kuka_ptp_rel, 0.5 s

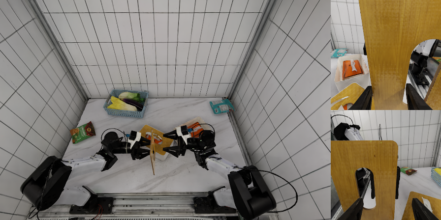R joints 19 74 25 63 -69 18, 216 -63 250, 2 100 8, 100 -1 -9, 72. L joints -31 81 27 53 58 -4, 210 5 213, 1 -100 0, -100 -1 7, 44. Camera -131 -63 885, 65 0 -76, 0 -100 0

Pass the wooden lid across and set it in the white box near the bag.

R: PTP_REL {A1 -0.08, A2 -0.12, A3 0.25, A4 -0.50, A5 -0.18, A6 -0.18}
R: GRIP(70.3)
L: PTP_REL {A1 -0.03, A2 0.49, A3 0.18, A4 0.84, A5 0.18, A6 -0.12}
L: GRIP(0.0)
